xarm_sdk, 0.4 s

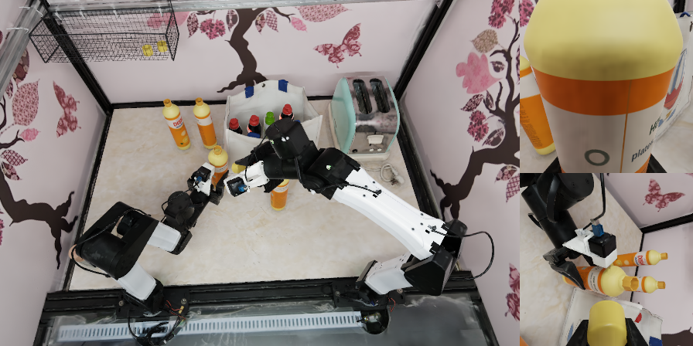R 253 28 317, 37 73 -58, 64 26 73, 27. L 347 111 149, 87 -49 -3, -49 -86 -13, 46. Camera -136 -8 962, 50 -1 -87, -4 -100 -2
right.set_servo_cartesian([253.3, 28.0, 317.5, 128.8, -21.4, 136.9])
right.set_gripper_position(257)
left.set_servo_cartesian([346.9, 110.6, 148.6, -103.4, -82.4, -106.3])
left.set_gripper_position(436)

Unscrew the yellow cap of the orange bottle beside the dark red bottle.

right.set_servo_cartesian([264.4, 58.9, 334.5, 119.6, -63.9, 136.6])
right.set_gripper_position(0)
left.set_servo_cartesian([430.4, 163.0, 137.7, -150.5, -85.7, -49.6])
left.set_gripper_position(17)
